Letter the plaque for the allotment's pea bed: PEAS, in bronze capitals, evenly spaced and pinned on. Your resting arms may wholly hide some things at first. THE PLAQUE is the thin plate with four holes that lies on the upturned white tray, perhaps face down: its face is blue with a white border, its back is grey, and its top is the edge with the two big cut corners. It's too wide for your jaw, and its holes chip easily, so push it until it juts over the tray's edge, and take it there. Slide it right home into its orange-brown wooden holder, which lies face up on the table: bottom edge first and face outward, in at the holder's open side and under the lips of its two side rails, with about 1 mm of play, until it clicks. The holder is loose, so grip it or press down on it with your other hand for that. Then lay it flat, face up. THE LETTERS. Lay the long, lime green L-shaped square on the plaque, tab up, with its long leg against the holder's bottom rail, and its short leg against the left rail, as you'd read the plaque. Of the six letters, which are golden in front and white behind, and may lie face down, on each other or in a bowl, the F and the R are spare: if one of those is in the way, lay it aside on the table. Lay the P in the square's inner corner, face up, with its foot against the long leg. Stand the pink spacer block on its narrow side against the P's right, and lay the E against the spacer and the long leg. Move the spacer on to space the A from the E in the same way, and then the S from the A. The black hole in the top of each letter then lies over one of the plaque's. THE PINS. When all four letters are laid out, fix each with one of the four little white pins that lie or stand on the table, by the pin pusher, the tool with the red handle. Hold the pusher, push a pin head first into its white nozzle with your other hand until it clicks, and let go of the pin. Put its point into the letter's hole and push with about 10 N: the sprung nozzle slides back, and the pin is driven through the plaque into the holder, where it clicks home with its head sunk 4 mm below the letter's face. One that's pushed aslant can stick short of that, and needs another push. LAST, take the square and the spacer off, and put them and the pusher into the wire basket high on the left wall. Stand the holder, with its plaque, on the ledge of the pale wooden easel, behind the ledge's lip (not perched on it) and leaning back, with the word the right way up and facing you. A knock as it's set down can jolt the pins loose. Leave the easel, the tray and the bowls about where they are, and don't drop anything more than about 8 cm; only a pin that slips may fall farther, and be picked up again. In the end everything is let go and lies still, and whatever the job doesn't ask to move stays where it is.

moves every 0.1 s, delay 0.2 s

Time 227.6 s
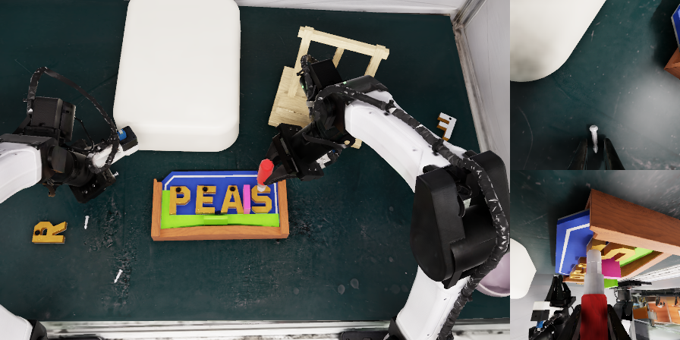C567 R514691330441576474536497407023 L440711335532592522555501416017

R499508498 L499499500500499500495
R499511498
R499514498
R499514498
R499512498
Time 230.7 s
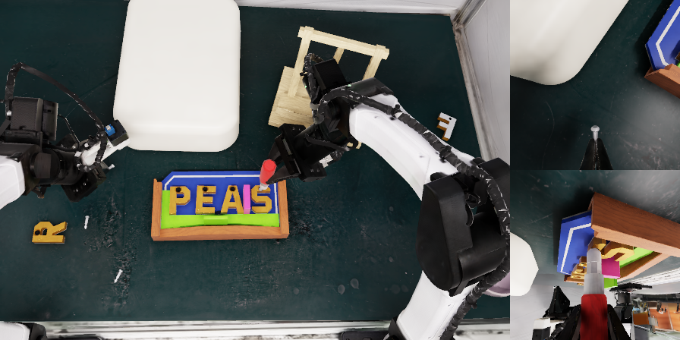C567 R516689330442578478536501407023 L440700334539586533555507417003

R460457502502486525490 L528480503516514479498
R452463501499484528490 L529478504518514479498
R445463498498483530490 L530477504518514478498
R443457496498483532490 L530477504518514478498
R456457493499487527490 L523479505515511483498
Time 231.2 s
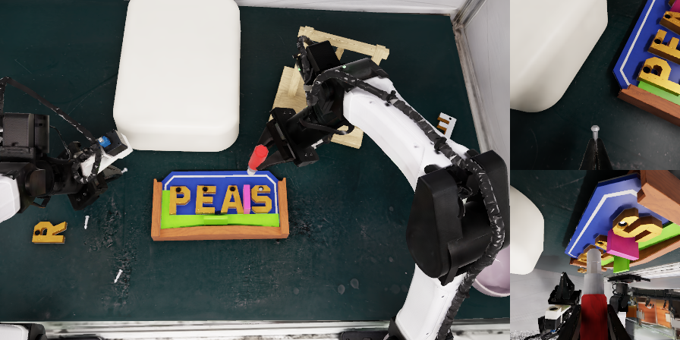C567 R508683334435572475545509411023 L447697332560572536546506412003

R457454492498488528490 L524479504515511483498
R456453492498487529490 L526479503515512482498
R462457493498489525490 L522483501512510485498
R462456490497489525490 L523483501511510485498
R466454487496490524490 L523483500511510485498
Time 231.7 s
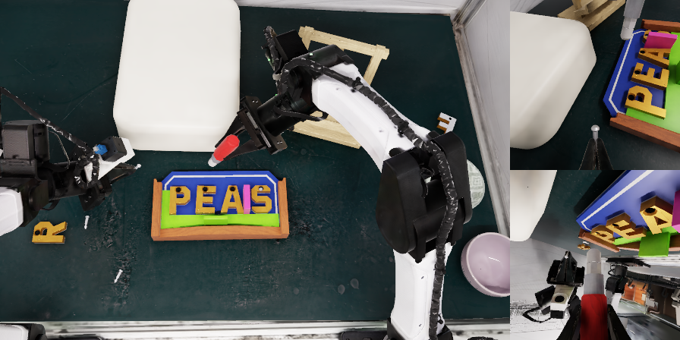C567 R493679336426557465555521419023 L454692332574554539539513409003

R466452490497491525490 L523484499510510486498
R472456489497492522490 L518486499508508488498
R481461488496495518490 L517484500508507489498
R488465490496496515490 L516484499507507490498
R491467491496497513490 L516485498506507491498
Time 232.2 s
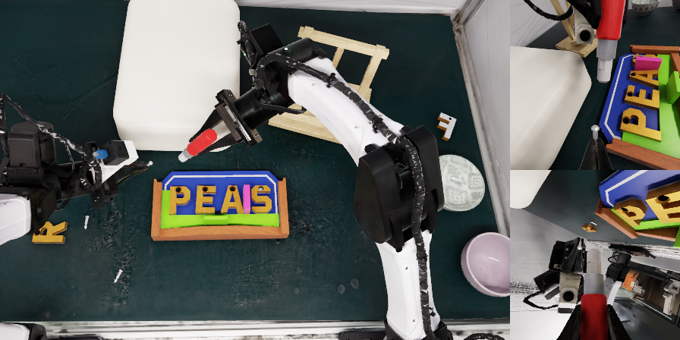C567 R483674336422546458558530424023 L460688332583540539535517408003

R492468491496497512490 L514487498505507492498
R492468491496497512490 L513489498504506492498
R492468492496498512490 L512491497504506493498
R492471492497498511490 L512491497504506493498
R494477493497498509490 L512491497504506494498
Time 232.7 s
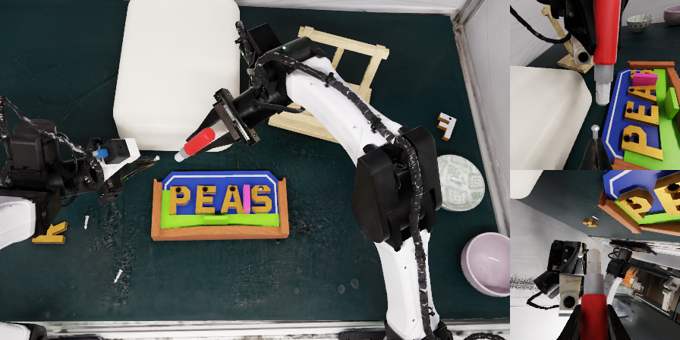C567 R482672335421543456558531425023 L464684333587532538533520408003

R496480494498499507490 L509493497503505495498
R498484497499499506490 L507496497502505496498
R499490498500500504490 L505498497502504497498
R500492499 L505499497501504497498
R501495500 L504500497501504497498
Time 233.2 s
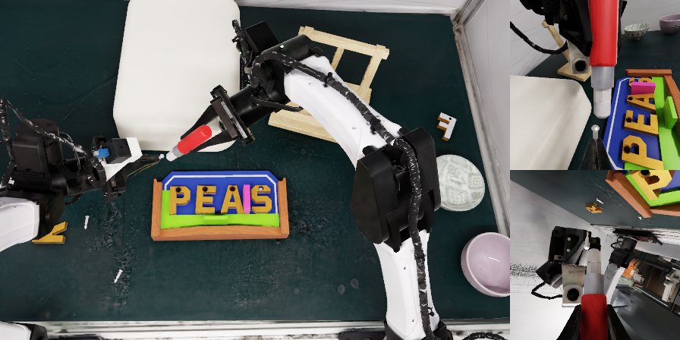C567 R480668333419535454557532424023 L466681333589528537532522408003

R501496500 L505500497501504497498
R501497500 L504500497501503498498
L503499498
R501503500 L501498499
R501504500
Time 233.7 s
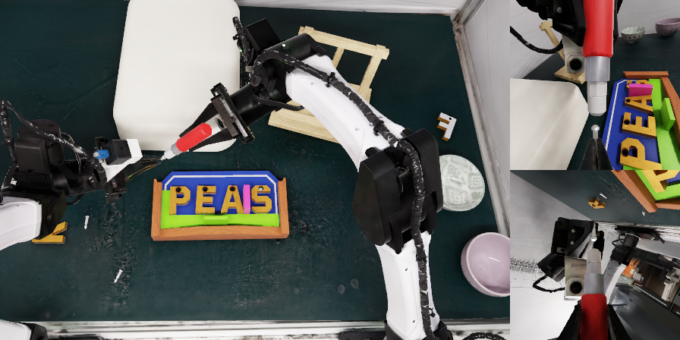C567 R480665333418534454556535425023 L467682332590526535530521407003

R500504500
R500502501
hold
hold
L500499500
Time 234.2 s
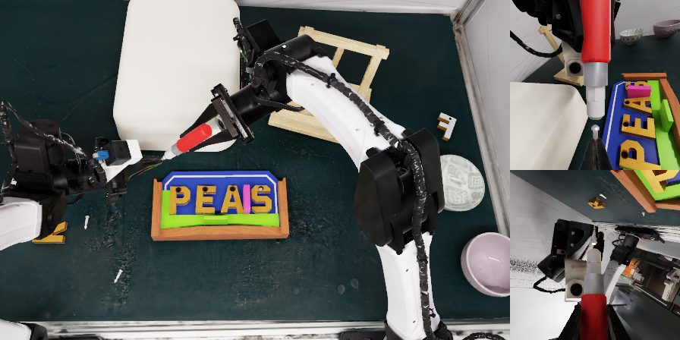C567 R480666333418534454556534425023 L467681332591525534529522407003

L501497500
L501496499
L502494499
L501494499
L501494500
L500495500
L500495501
L501494501
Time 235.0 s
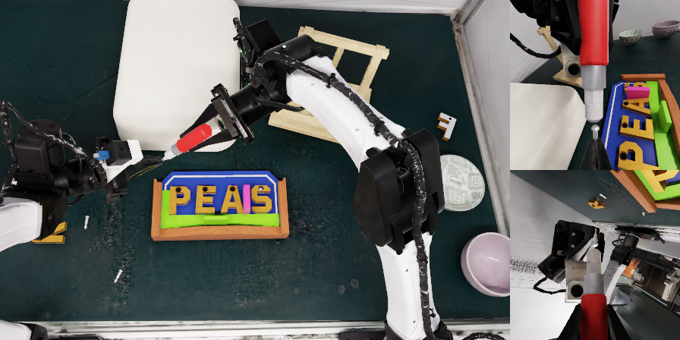C567 R480666333418534454556534425023 L468681332591525534529522407003

L502492501
L503490501
L504490502
L502492504
L501493505
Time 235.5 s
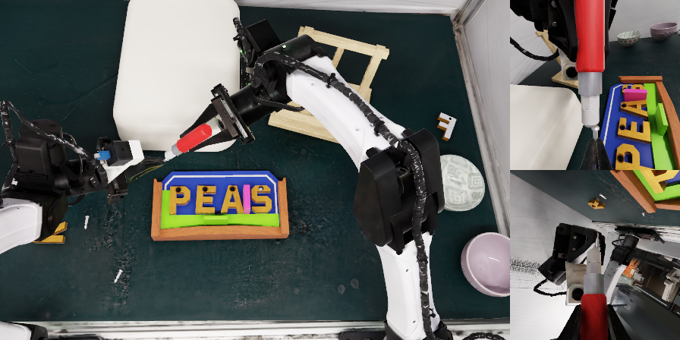C567 R480666333418534454556534425023 L468680331591524533528521406003

L501493505
L501492505
L501492505503499500498
L500492505503499500498
L500493505503499500498
L500493505
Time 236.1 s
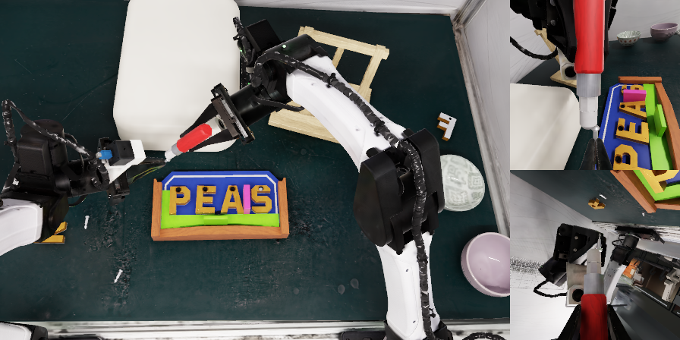C567 R480665333418534454556534425023 L469680331591525533529520406003

R500502500 L500494503
R500502499 L501494502
R500502499 L501495502
R500502499 L501495501
R500502499 L501495501
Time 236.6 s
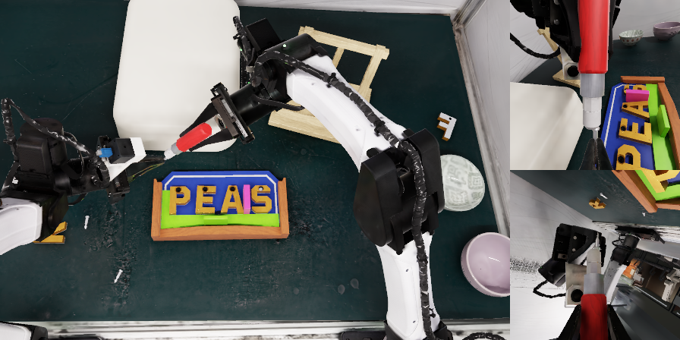C567 R480665333418534454556535425023 L469679332590526534530520407003

R500502499 L501495501
R501502500 L501495501
R500502500 L501495501
R500502499 L501496501
R500503499 L501496501
R500503499 L500497501
R500503499 L500497501
R500503499
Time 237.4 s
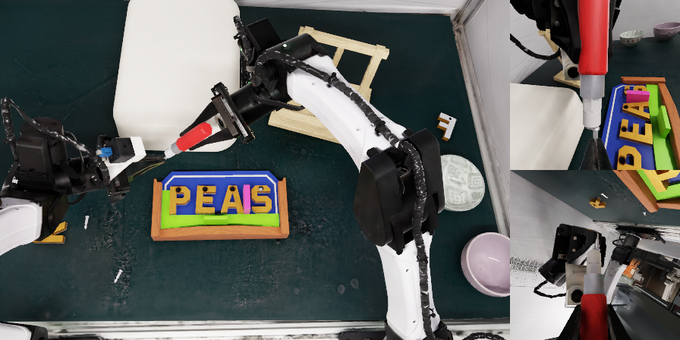C567 R480665333418533454556535425023 L469679332590526534530521407003

hold
R501502499 L499504498
R501502499 L499504498
R501502499 L500501498
R501502499 L502497499
L504494499500500500498
L505491500
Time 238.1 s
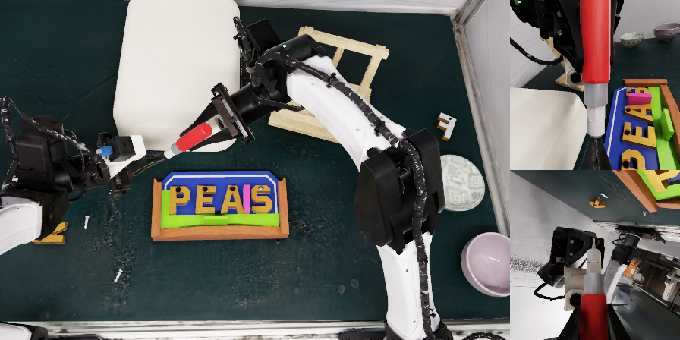C567 R480665333418533454556535425023 L469677333591524535529523407003

L505491500
R500502500 L504492501
R500502500 L504493501
R500502500 L504493501
R500502501 L504493501
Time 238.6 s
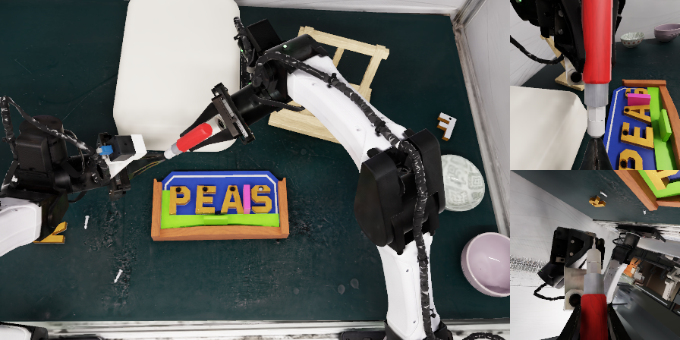C567 R480665333417533454556534424023 L469677332590525535530521407003

R500502501 L504493501
L504493502
L503493502503501500498
R499502501 L503493502503501499498
R498502500 L502493501503501499498
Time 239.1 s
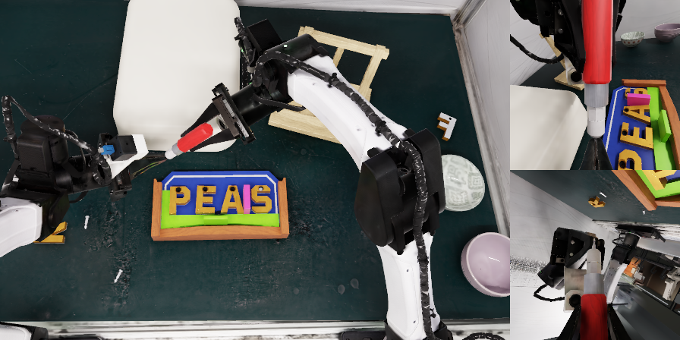C567 R480665333418533454556534424023 L470677332590526535530521407003

R498502500 L502493501503501499498
R498502500 L502493501503501499498
R498502500 L502493501503501499498
R498501500 L502494501503501499498
R498502500 L501494501503501499498
R498502500 L501495500503501499498
R498502499 L501495500503501499498
R498503500 L501495500503501499498
R498504499 L501496500
R497504499 L501497500
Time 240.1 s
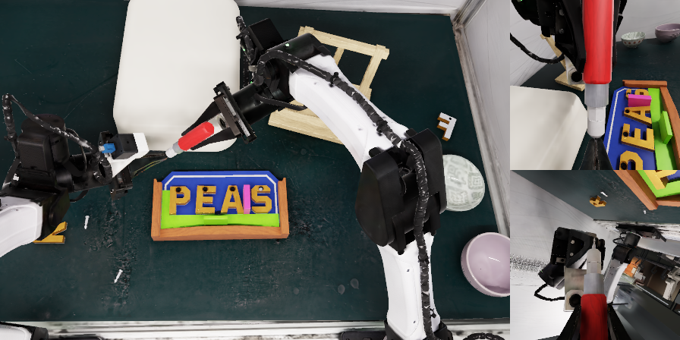C567 R481664333417533455555534424023 L470676333590526535530521407003

R497505499 L501498500
R497505499
R497506499
R497506499
R497507499
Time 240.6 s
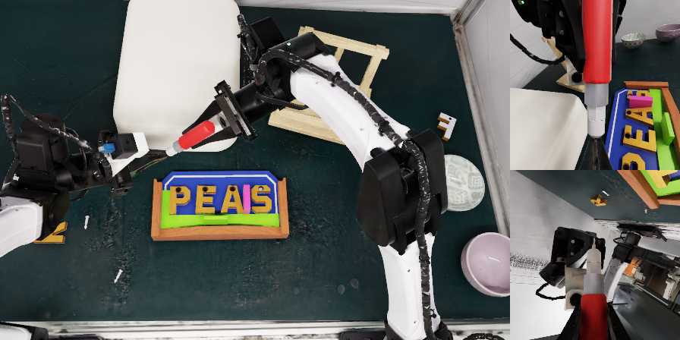C567 R481664334417532455555535424023 L470675333590525536530523408003

R497507498
R497507498 L503498498
R497507498 L505496498499500500498
R497507498 L505496498
R496508499 L504497498
R495509499 L503498499
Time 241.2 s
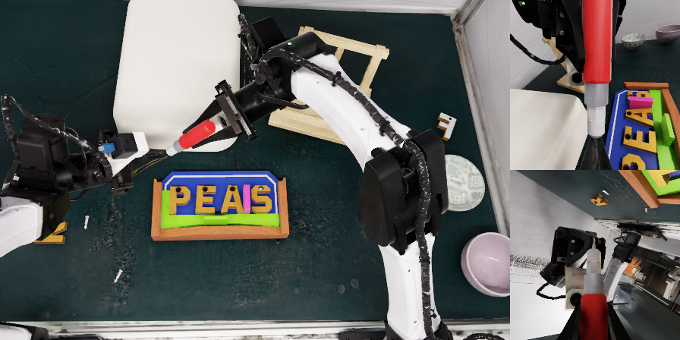C567 R481663334417532455555535424023 L470675333590525536531523407003

R495509499 L503499499
R495510499 L503499499
R495510499 L503499499
R495510499 L503499499
R495510499 L503499499
R495510499 L503499499
R495510499 L503499499
R494510499 L502499499
R494510499 L502499499
R494510499 L502499499
R494510499 L501499500500500500540
R494510499 L499500501500500500540
R494508499 L497504501498499501527
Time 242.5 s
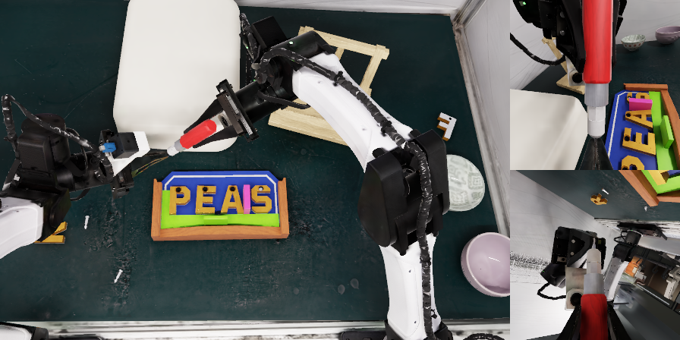C567 R482663334417533455555534424023 L471674333590524536530523408010

R497498501498499503490 L489531501486494504500
R501491504498501504490 L486550501478491506500
R501487503499501505490 L485554502477490507500
R501486503499501505490 L478558501476490507500
R501486503499501505490 L472563499476489508500
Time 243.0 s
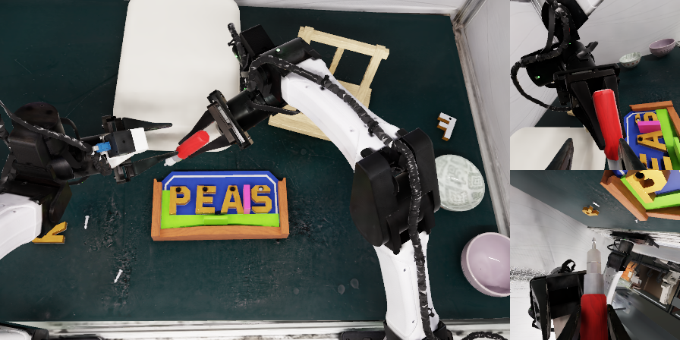C567 R479669332420538453559532426023 L475660333594512531524540412043

R502488503499501504490 L468565496476490509500
R501490502 L468565493476491509500
R500493500 L469563491476493508500
R500495499 L469562488477493508500
R505497497501501493490 L473551486473488508500
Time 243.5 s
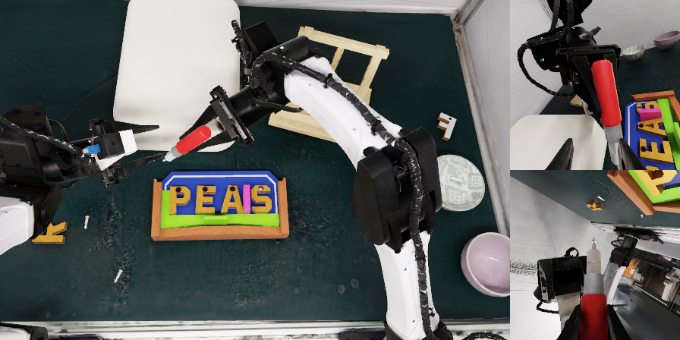C567 R480667333418534454557533425023 L469664333592515535527540412043

R509498495501503486490 L478541483468482507500
R517504493502505479490 L479537482466477507483
R525508491503507475490 L475541484464473508483
R531514489503508474490 L471555486459470508490
R536523489501509472490 L468565485456469508500
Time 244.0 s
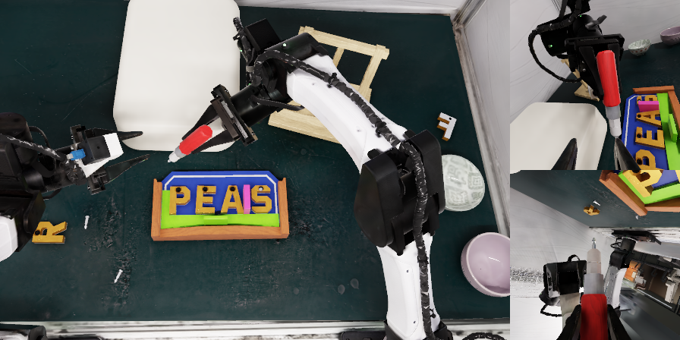C567 R482666332420541456557528423023 L463662330588518543534537414031

R528523494500507478490 L472566487460474507500
R529528495501507477490 L471568485461474508500
R531531494502507476490 L469570484461473508500
R527525493502506480490 L472568484465477508500
R525529496504506480490 L470568482465476508500
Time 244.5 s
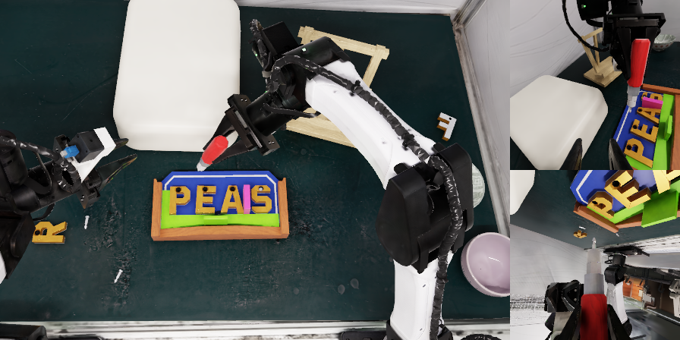C567 R491670329429560462556515419023 L458663328576528558553523419026

R518523499504505485490 L474566484468481507500
R521533497504506482490 L471568480466478508500
R516526499504504485490 L474565482469481507500
R513519500504503488490 L470568479467478508500
R508510502504501492490 L473566480469481508500
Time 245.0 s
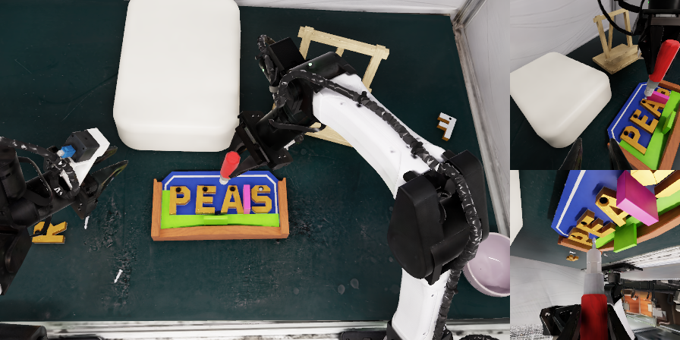C567 R498679327439572467553506415023 L453666326566536566566514426026

R506507500504501494490 L470569477467478508500
R506506499503500495490 L473565478470481508500
R506506498503500495490 L469569475468478509500
R505505498502500496490 L472566477470482508500
R503504498501500497490 L468570474468478509500
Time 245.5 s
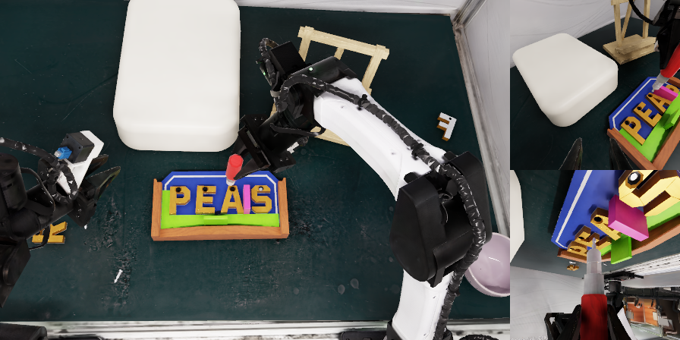C567 R500681328442576470551505414023 L449670324557543570575507435026

R501502499 L471566476470481509500
L467569472468478510500
L470565474471482509500
L466569471468478510500
L470565472471482510500
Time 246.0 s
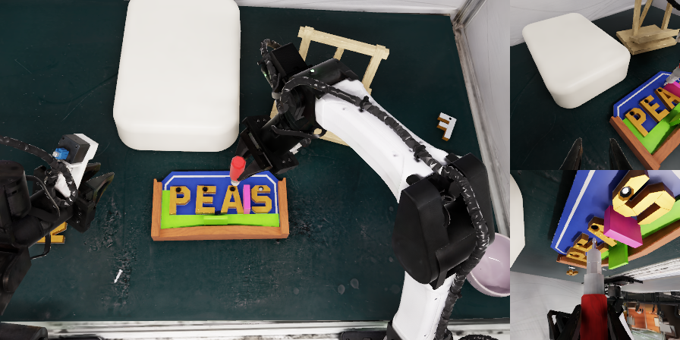C567 R502682328444578471551505414023 L446674323547551572584501445026

L467569469469479510500
L469565470471482510500
L472561471473485510500
L469563469472482511500
L471561470473484510500
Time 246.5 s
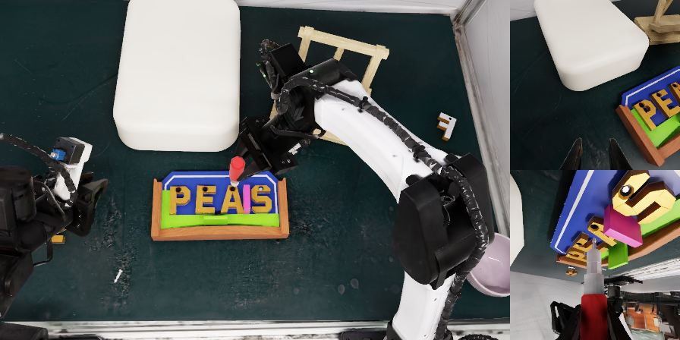C567 R501682328445578471551505414023 L442679321537559572590497456026

L468567467470480511500
L469564468472483511500
L472560468474486511500
L469561467473485511500
L469562466472483512500
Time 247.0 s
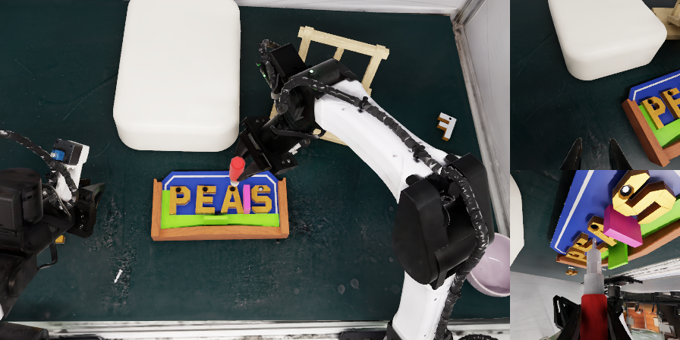C567 R501682328445578471551505414023 L440684320530564571594494466026

L470561466473485512500
L471560465473485512500
L470559465474485512500
L471559465474485512500
L470559465474486512500
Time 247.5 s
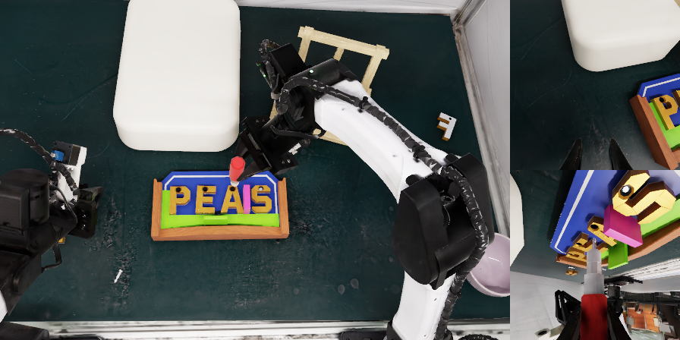C567 R501682328445578471551505414023 L438688319524569569596492475026

L470556466476486513500
L470554466476486513500
L471553466477486513500
L471548468479488512500
L471544468480490512500
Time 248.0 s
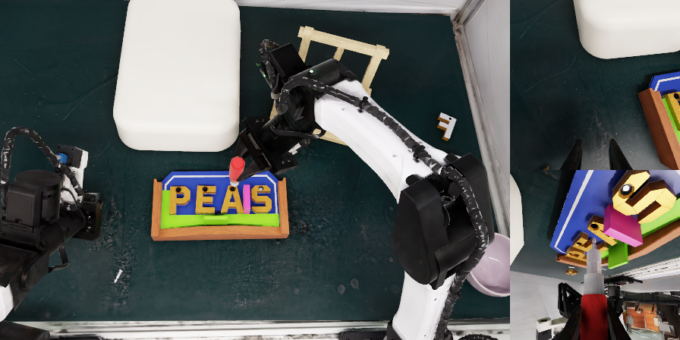C567 R501682328444578471551505414023 L437693318519574564598490483026

L472541468481491512500
L472541468481492512500
L472541468482492512500
L472541468481492513500
L475536470483493512500
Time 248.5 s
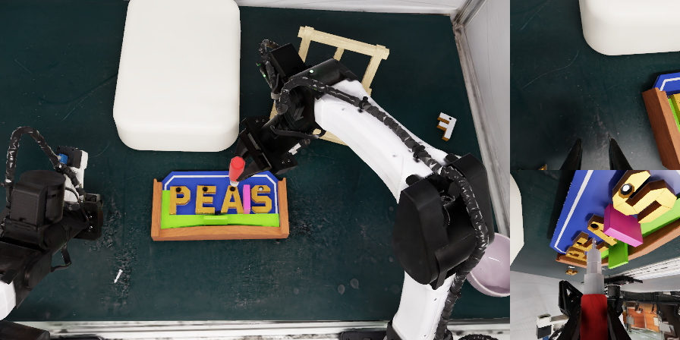C567 R501682328444578471551505414023 L437695318517576563598490486026

L480525476486494509500
L485517481490496507500
L490512485492498505500
L494509488493499503500
L497506491495500501500
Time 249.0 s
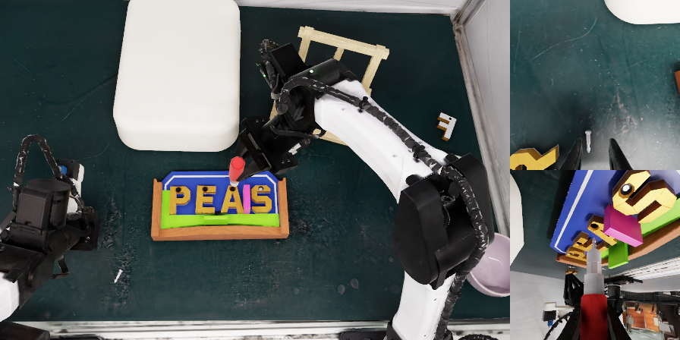C567 R501682328444578471551505414023 L432703312507583555600497492026

L499504495497500500500
L501501498
hold
hold
L502499501
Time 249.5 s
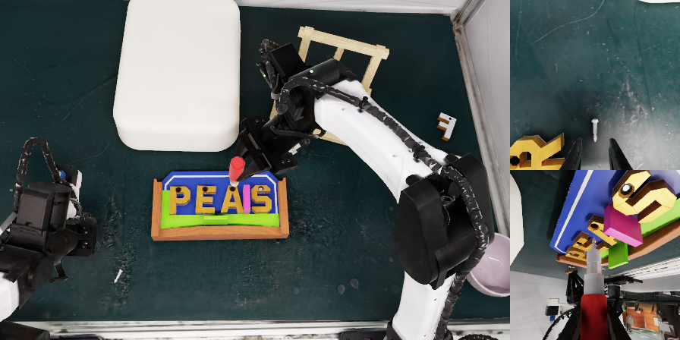C567 R501682328444578471551505414023 L430705310504586551600499493026

L502499501
L502499501
L502499501
L502499501
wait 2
R500504501 L500504501498500500500
R499507501498500499490 L499507501495500501500
R499507501 L499507502495500501500
R499510502 L500504504496500501500
R499512502 L501501508498499500500
R499514503497500499490 L501500509498499500500
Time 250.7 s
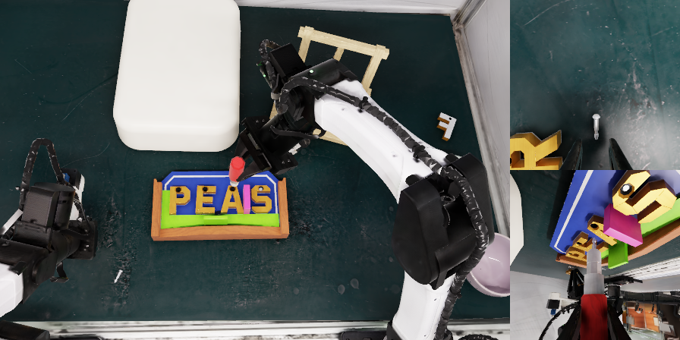C567 R501682327444578471551505414023 L430708308503589545600500493026

R499514503497500499490 L501501508497499501500
R499514503497500499490 L501501509497499500500
R499512503 L501499508
R499511503 L500499505
R499509503 L500499503
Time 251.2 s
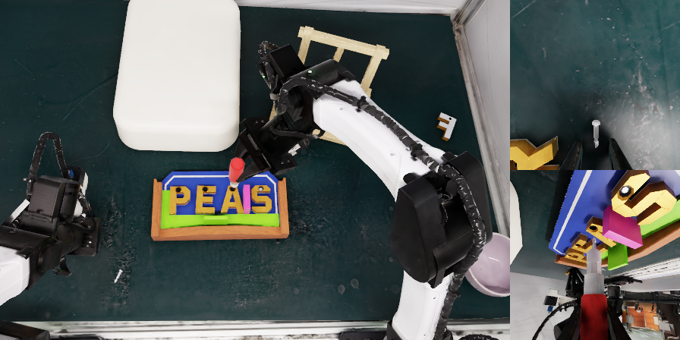C567 R501683327445578470552504414023 L430711309502592539600500494026

R499504503 L500499503
R499500503 L499499503
R499499502 L499499503
R499499502 L499499502
L500498502
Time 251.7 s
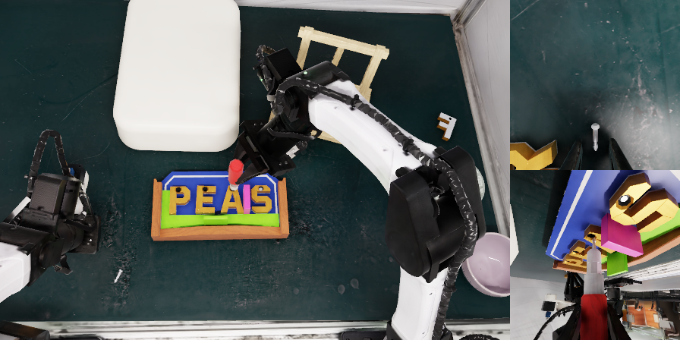C567 R501686328445578468552501414023 L430711309502592539600500494026

L500499501
hold
hold
hold
hold
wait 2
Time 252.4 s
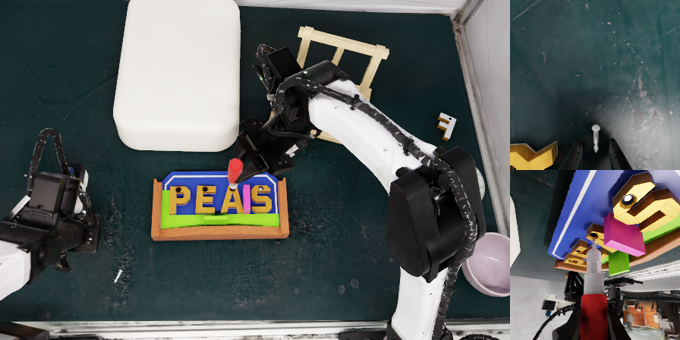C567 R501686328445577469552502414023 L430711310502592539600500494026

R500502500 L500499500501500500474
R500505501499500500490 L500499500501500500474
R500507501498500499490 L500499500500500500491
R500508502
R500505501
hold
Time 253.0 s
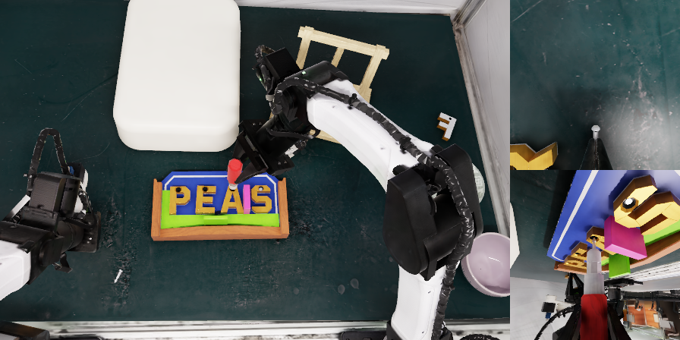C567 R501687328445577468552501414023 L430710310502592539600500494003

R501502500499500500490
R501505500
R501505500
R501507501498500499490
R501509500
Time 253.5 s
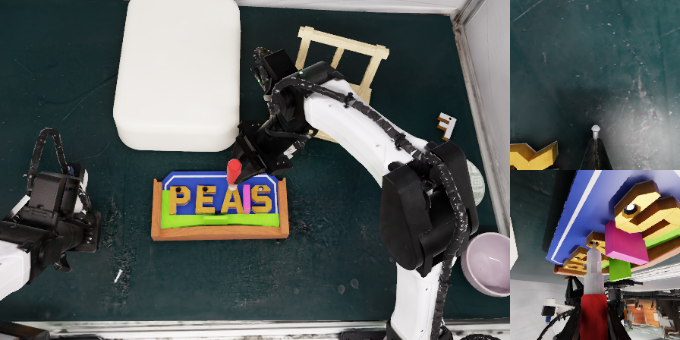C567 R500689329446577467552500414023 L430710310502592539600500494003

R502508500
R502504500
R502502499
R502502499
R502502499
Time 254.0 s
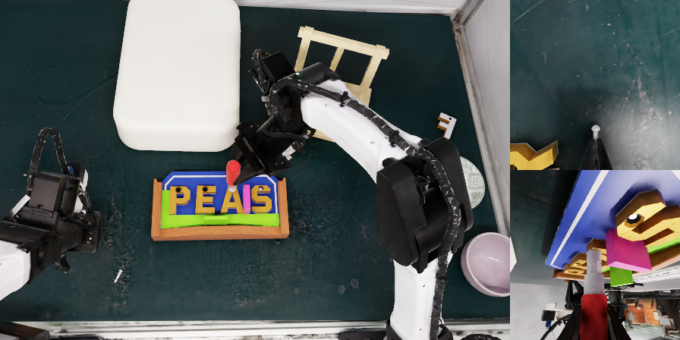C567 R500691329446577466552498414023 L430710310502592539600500494003

R502502499
R502502499
R502501499
R502502499
R502502499
R502501499
R502501499
R502501499
R502502499
R501501499
R501501499
R501501499
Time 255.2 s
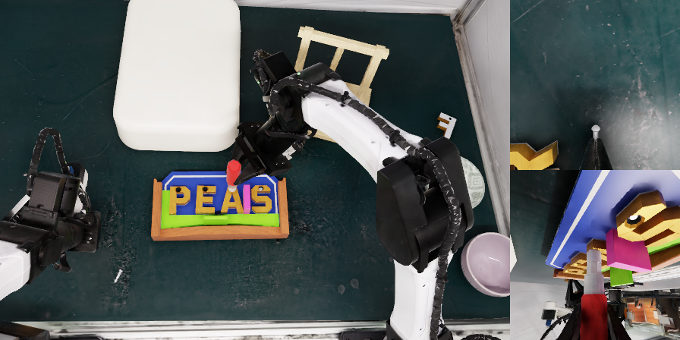C567 R500691329445577466552498414023 L430710310502592539600500494003

R502503499
R504505499
R504508499
R504511499
R503513498
R503513498500499497490
R503510499500499496490
R503509498500499496490
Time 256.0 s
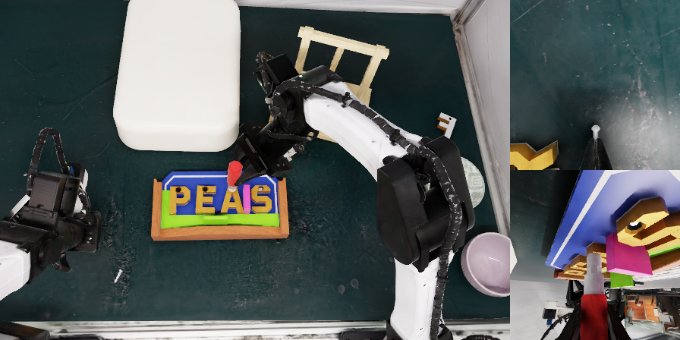C567 R501692329444575466551499414023 L430710310502592539600500494003

R503509498500499496490
R503509498500499496490
R503509499500499496490
R503509499500500496490
R504508499500500496490
R504508500500500496490
R504508500500500496490
R504506500500500497490
R502503500
R502503499
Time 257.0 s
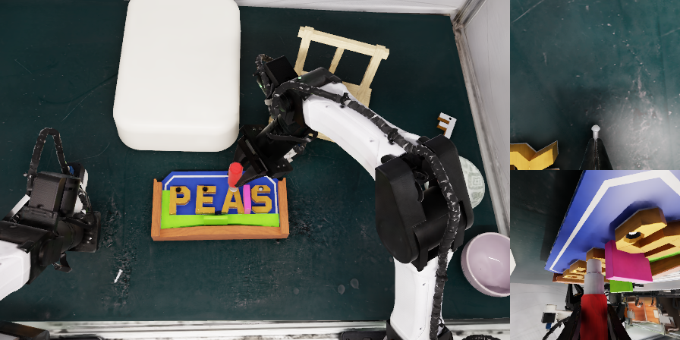C567 R501694329445576466551498414023 L430710310502592539600500494003

R502503500
R502503500
R502503499
R502503499
R502503499
R502503499
R502503500
R502503500
R500500498499500498490
R497497497
R497497497 L500497500503501500498
R497497497 L500493500505501500498
R498490497 L500486499509501499498
R498482496500500499490 L500485496512501498498
R499476495502500501490 L505480491512502500498
R500470495502500503490 L511475488511503501498
